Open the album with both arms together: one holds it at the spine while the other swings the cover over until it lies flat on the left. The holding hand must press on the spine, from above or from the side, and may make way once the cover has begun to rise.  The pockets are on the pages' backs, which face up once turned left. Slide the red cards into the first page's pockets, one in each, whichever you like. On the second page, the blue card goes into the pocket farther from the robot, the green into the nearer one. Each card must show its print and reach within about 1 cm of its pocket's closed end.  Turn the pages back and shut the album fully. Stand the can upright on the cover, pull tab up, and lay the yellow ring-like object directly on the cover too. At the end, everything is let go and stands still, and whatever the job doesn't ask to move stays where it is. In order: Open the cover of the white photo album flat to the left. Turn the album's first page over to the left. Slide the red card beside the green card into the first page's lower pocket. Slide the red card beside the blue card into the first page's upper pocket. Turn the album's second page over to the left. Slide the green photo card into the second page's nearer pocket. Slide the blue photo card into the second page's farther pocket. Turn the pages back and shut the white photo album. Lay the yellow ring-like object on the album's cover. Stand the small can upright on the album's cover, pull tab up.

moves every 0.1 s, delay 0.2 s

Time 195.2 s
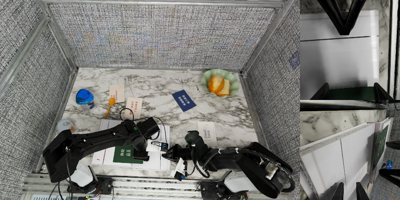C556 R517725321416553509448415510018 L497717320525597494490496401061

R496503499504497506500 L506508505503497495500
R498507497502497504500 L509509506503498494500
R500512495500498502500 L510510507503499494500
R503512494 L510503507503499494500
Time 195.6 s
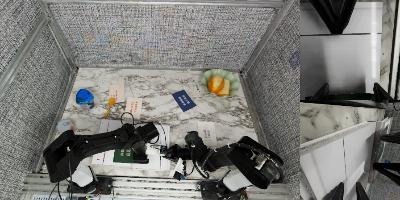C556 R515727323414549510451413506018 L496723319523597495493496400061

R505511493 L510495507503499494500
R507511492497499498500 L511490507503499494500
R507512491496499497500 L508490506503499495500
R508512491496499497500 L504490505502499497500
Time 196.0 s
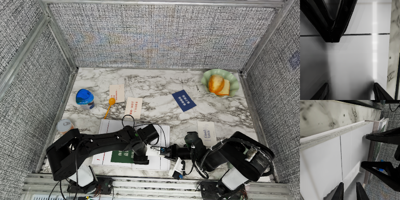C556 R514726324412546510454411502018 L496727320524597496493497400061

R508512491496499497500 L501490505502499498500
R507511492496499497500 L494489504502499501500
R506511493496500497500 L488489504502499505500
R506511493496500496500 L483488503502500504500
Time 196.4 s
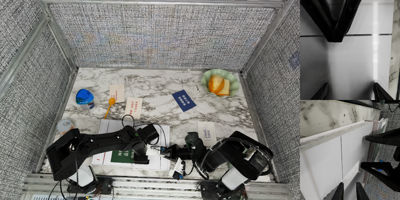C556 R514726323411544510455410501018 L496727320523597496494498400061

R506510493496500496500 L480487503502500503500
R505510494496500496500 L478486502
R505510494496500496500 L478487501
R505510494496500496500 L480488499
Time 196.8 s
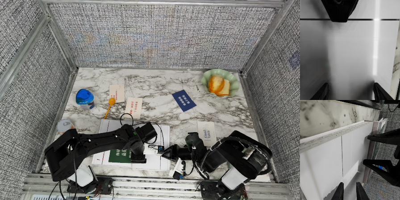C556 R514726323411544511456410501018 L491726321518598497496498400061

R505510494496500496500 L483489499501503499500
R505510494496500496500 L487490499501503498500
R505510494496500496500 L489490499501503498500
R505510494495500496500 L492490499501503498500
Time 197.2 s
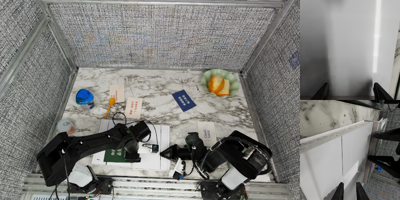C556 R514726323411544511456410501018 L484725322517598498497498400061

R505510494495500496500 L494489498501503497500
R506510493495500496500 L495489498501502497500
R505510494496500496500 L495489498500502497500
R505510494496500496500 L495489498500502497500
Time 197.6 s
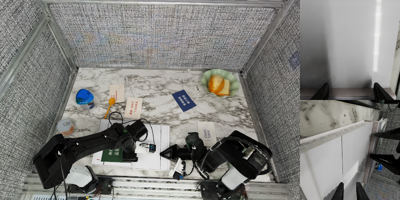C556 R514726323411544511456410501018 L482724322517599498496499400061

R504509495496500496500 L494490498500502498500
R504509495496500496500 L492490498
R505509495496500496500 L491491497
R505510494496500496500 L490492496
